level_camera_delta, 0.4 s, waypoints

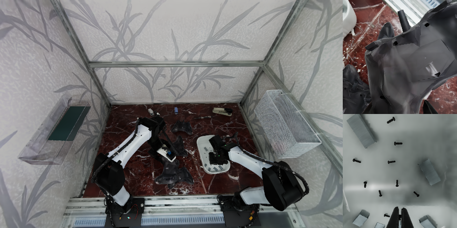R 276 883 315, 0 99 14, 100 1 -2, 2. L -29 736 279, 41 84 -34, -67 2 -74, 53. Camera 912, 0 79 62, 100 0 0

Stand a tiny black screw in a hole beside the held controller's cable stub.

R488425492514486511498 L500500500500500500459
